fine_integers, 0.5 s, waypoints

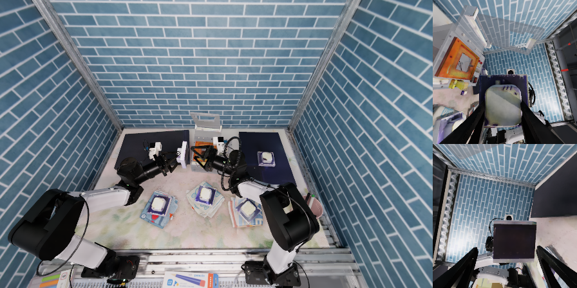R 378 5 244, 36 93 8, 21 0 -98, 93. L 374 78 226, 56 -83 5, -16 -5 99, 51. Camera -30 -91 800, 64 1 -77, 3 -100 1
37807,477,24394,-15055,1257,-4561,9316,37385,7824,22590,15137,3350,5951,5119

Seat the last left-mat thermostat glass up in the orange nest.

38038,2173,24382,-15056,1320,-4728,9377,37125,7448,24031,14488,3099,6366,1000
